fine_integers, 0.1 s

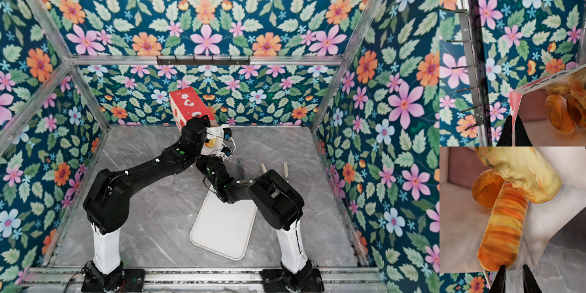R 445 28 119, 84 47 -27, -4 -45 -89, 18. L 520 -1 283, 97 -19 -14, -14 1 -99, 3. Camera -117 -53 890, 63 0 -78, 0 -100 0
44510,2807,11871,-18583,6593,-9834,1844,51974,-55,28274,-12165,14575,-12777,328

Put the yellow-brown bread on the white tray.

44689,2802,12189,-18356,6655,-9921,1886,51974,-55,28274,-12165,14575,-12777,0
